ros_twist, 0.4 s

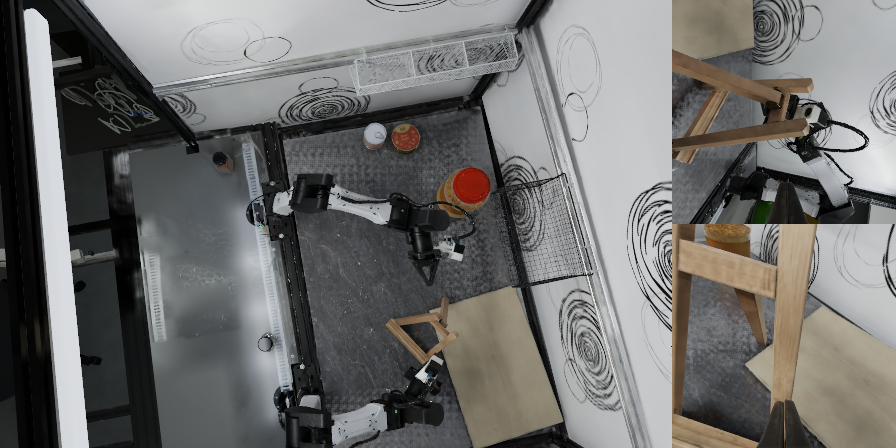R 392 -238 160, 66 63 -41, 73 -67 15, 0. L 404 -20 246, 0 -98 -20, 9 -20 98, 0. Camera 139 -16 1537, 3 15 -99, 98 -18 0

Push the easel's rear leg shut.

right_twist: {linear: {x: -0.011, y: -0.008, z: -0.054}, angular: {x: 0.24, y: -0.27, z: -0.16}}
right_gripper: {position: 0.046}
left_twist: {linear: {x: 0.002, y: 0.002, z: 0.002}, angular: {x: 0.00, y: 0.00, z: 0.00}}
left_gripper: {position: 0.000}
